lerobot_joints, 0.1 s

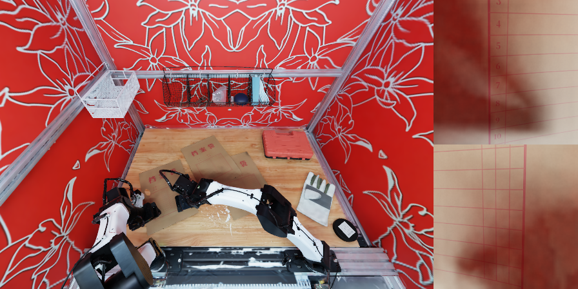R joints 67 136 113 -41 -1 45, 221 207 30, 15 38 -91, 40 -87 -29, 76. L joints 38 66 30 -50 17 10, 160 362 29, 23 -19 -95, 41 -87 27, 77. Camera -59 63 787, 65 1 -76, 0 -100 -1
{"right_j1.pos": 67.3, "right_j2.pos": 136.5, "right_j3.pos": 112.5, "right_j4.pos": -41.2, "right_j5.pos": -1.1, "right_j6.pos": 44.5, "right_grip.pos": 78, "left_j1.pos": 38.4, "left_j2.pos": 65.8, "left_j3.pos": 30.5, "left_j4.pos": -50.4, "left_j5.pos": 16.6, "left_j6.pos": 10.3, "left_grip.pos": 79}

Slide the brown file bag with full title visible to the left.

{"right_j1.pos": 66.8, "right_j2.pos": 136.1, "right_j3.pos": 110.9, "right_j4.pos": -39.2, "right_j5.pos": -1.4, "right_j6.pos": 44.6, "right_grip.pos": 78, "left_j1.pos": 40.4, "left_j2.pos": 66.6, "left_j3.pos": 30.3, "left_j4.pos": -50.4, "left_j5.pos": 18.8, "left_j6.pos": 13.5, "left_grip.pos": 78}
